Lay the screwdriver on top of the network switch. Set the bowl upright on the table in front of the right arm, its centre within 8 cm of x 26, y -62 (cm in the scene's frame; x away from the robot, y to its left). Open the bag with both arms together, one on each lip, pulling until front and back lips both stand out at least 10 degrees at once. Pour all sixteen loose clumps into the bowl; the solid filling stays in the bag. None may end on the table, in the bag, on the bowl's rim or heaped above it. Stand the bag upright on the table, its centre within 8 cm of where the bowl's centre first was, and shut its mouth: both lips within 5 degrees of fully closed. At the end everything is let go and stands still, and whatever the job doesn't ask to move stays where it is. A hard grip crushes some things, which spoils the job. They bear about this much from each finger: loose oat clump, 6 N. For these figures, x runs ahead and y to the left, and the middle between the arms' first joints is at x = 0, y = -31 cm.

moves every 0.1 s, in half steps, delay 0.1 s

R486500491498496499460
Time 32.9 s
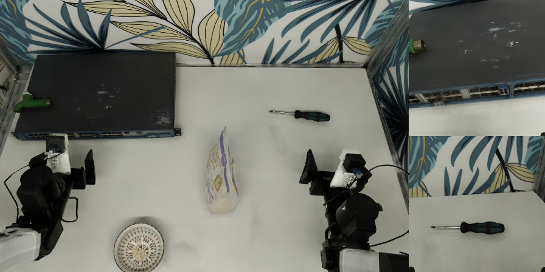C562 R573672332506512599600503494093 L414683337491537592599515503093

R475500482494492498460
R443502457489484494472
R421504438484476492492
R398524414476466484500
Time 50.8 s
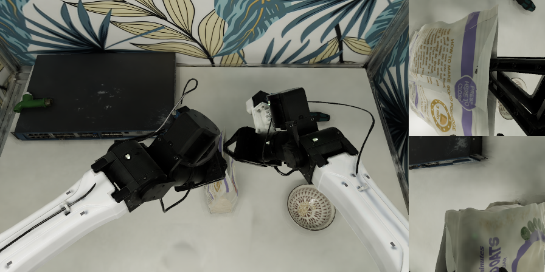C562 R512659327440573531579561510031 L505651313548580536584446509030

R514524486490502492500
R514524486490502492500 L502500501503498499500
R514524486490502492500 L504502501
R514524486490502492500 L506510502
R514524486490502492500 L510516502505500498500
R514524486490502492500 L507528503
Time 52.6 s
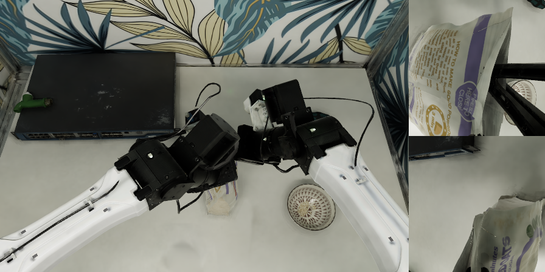C562 R513658325446580525584554508005 L509654313540584537588453510003

R535480522503476482496 L435508484504472536497
R539480528505470482497 L427508483507466533497
R546478532508468484497 L420508480508464535498
R552476537512468485497 L411508475507464539498
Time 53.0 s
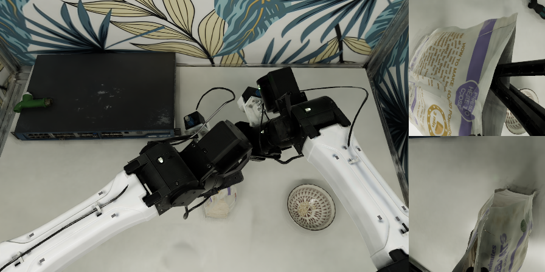C562 R513658325448584513585551514005 L509653312532585542588456520003

R557474541515466484497 L403510468505464543498
R561472547519466484497 L393510466502466546498
R564472552523466483496 L384512461501466549498
R561476553527476485496 L384516461496476550498
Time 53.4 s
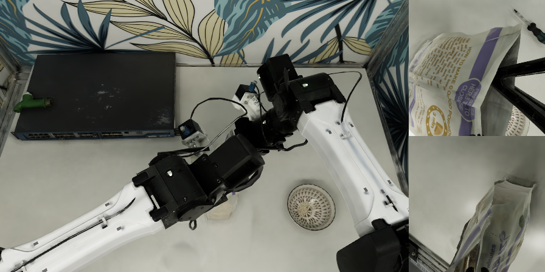C562 R514657324448585497582551524005 L510651311526582552582453533003

R559478554529482485496 L386520461494484551498
R547480556532492489500 L402514469493490542498
R544480564533500491500 L405512475495488541498
R543480568533506491500 L405510479496488539498
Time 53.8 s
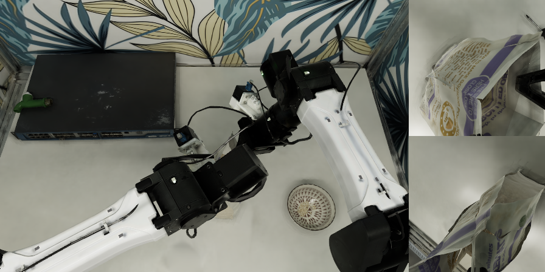C562 R516657322450586489579551534003 L507652309519583552583458536002

R542480569533510491498 L407508480497488537498
R542480569533510491498 L406510482495488536498
R542480569533510491498 L409510481495490536498
R542480569533510491498 L409508481495490536498
R542480569533510491498 L410510479495490536498
R536482558529510492498 L424508482496490533498
R528486549524508494498 L435506484496492526498
R518492530514504497524 L460502491498494516524
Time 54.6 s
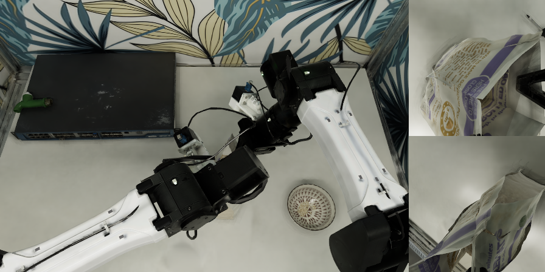C562 R516656322450586488579551535003 L507652308519583552583458536002

R507498511504502500524 L483500500500496506524
R500498504502500501517 L495498502502498501517
R481492493499496508500 L512494509503500493500
R477474498503498510500 L510482508503500493500
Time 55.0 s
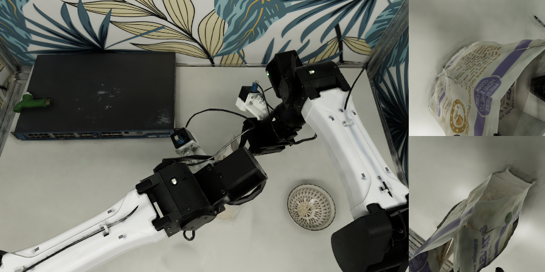C562 R520658323454588489582547533026 L505653308515584552584461538025

R478458500505498510500 L506472507
R489422502514504508500 L505454493506504500500
R499390502523508507500 L501450479508508507500
R532372482536522501500 L503480446524520526500
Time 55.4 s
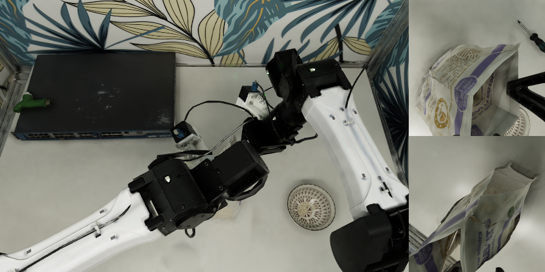C562 R520655323454588489582547533026 L507645308521581555582455536025

R562362459544532495500 L505510419540530541500
R589360429550544493529 L503556407561534553540
R603362421554552493529 L504570420579532551540
R607380416553556495515 L504584455590522545540
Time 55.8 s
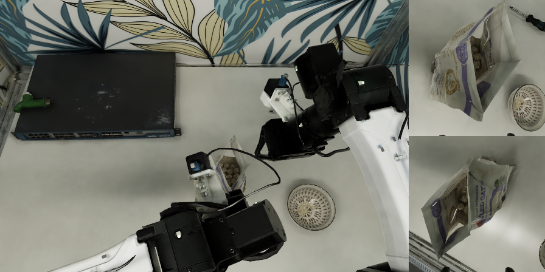C562 R531640313460591509589536527048 L509649292517574565593467513055

R604392424553558495500 L510584480595512536528
R599398431556560498500 L507584503592500528517
R596398434560560499500 L503584514585492524500
R574410451555550502500 L505592527571486521500
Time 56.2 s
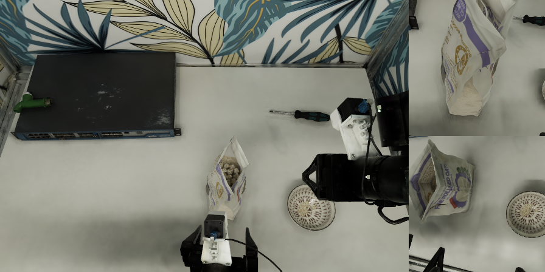C562 R549626297474588539596526507055 L508667285513546588599488492091

R554422469551540502500 L500598534559482520500
R526444499537522503500 L501574532544484514500
R509458516526512504500 L499552530531486509500
R499460525523506507500 L494522521522488504500
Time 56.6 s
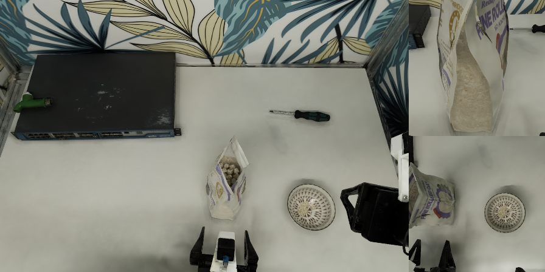C562 R559619287486581556597523492055 L510683288507524597600500493091

R495458524523504507500 L487510517514490503500
R491458522523502507500 L483512511508492507500
R492458521523500507500 L480520507505494510500
R493460519523500507500 L480524507504494512500
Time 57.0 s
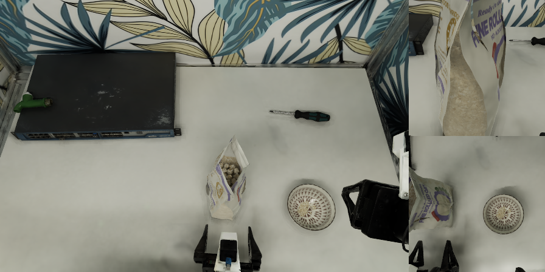C562 R560619288487581557597523490055 L512682290505518598600497496091

R495464513519500505500 L480524507503496514500
R493474508514498503500 L481524506501496513500
R494484504507498503500 L486518503501498509500
R496494500 L496508500
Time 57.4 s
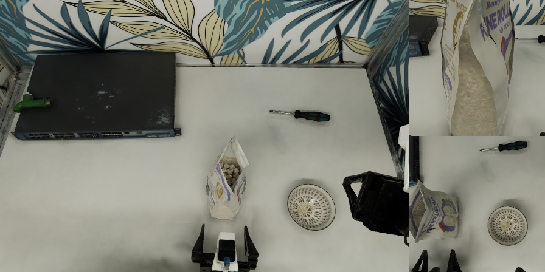C562 R559615291485576563596525492055 L510684290502516599600501497091

L498504499
hold
hold
hold
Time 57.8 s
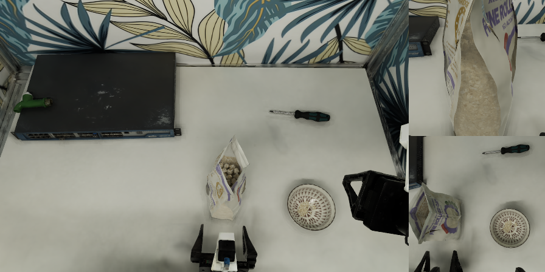C562 R559615291484575564596526492055 L509685290502516599600502498091

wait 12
L500504504
L503506508501502503500
L506510524503504503500
L509512538504506501500
L512510554507506498500
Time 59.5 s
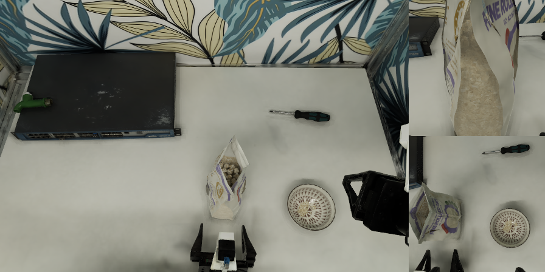C562 R559615291484575564596526492055 L508687292502515599600504498091

L520502561508508497500
L525494559507508492500
L524486554507508492500
L526482540507510492500
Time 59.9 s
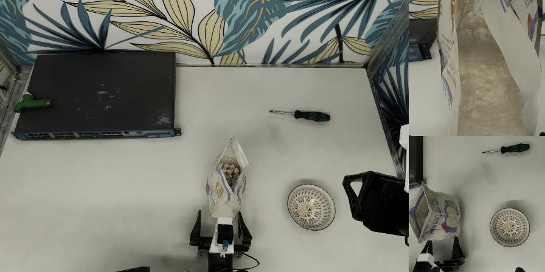C562 R559615291484575564596526492055 L507691301500512599600507499091

L527480531505510491500
L524480522505508491460
L521480517504506491460
L517482513503504493460
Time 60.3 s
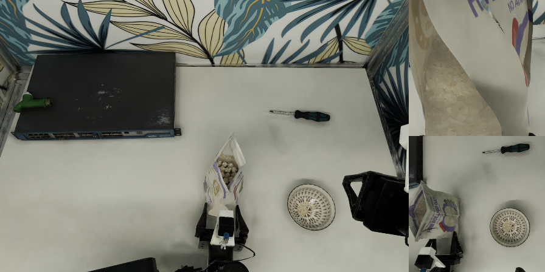C562 R559615291484575564596526492055 L509691305503511599600507496073

L517482511503504493460
L517482511501504492460
L516482508501502492490
L516482508501502492490
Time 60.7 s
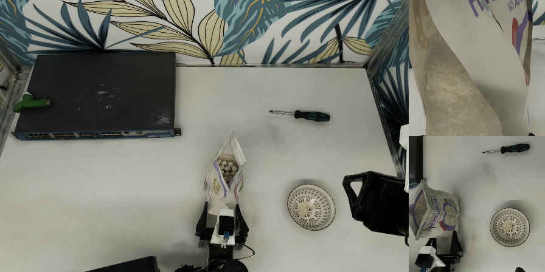C562 R559615291484575564596526492055 L509691306503511599600507496072

L514482503503502493490
L511474500503502493490
L504466500503500493490
L503448499502500490490
